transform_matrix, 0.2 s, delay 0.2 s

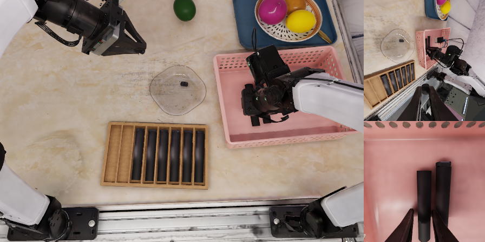R 303 -195 21, 28 1 -96, 7 -100 1, 31. L 329 96 252, -1 -74 -68, 3 -68 74, 10. Camera -5 16 710, 36 -2 -93, -1 -100 1
right matrix: 0.956 0.068 0.284 0.303 0.068 -0.998 0.008 -0.195 0.284 0.012 -0.959 0.021; gripper: 0.031
left matrix: 1.000 0.028 -0.012 0.329 0.010 -0.677 -0.736 0.096 -0.028 0.735 -0.677 0.252; gripper: 0.010

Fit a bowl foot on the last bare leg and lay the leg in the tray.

right matrix: 0.952 0.067 0.300 0.307 0.065 -0.998 0.016 -0.193 0.300 0.005 -0.954 0.015; gripper: 0.030
left matrix: 1.000 0.027 -0.011 0.329 0.010 -0.678 -0.735 0.096 -0.028 0.735 -0.678 0.252; gripper: 0.000
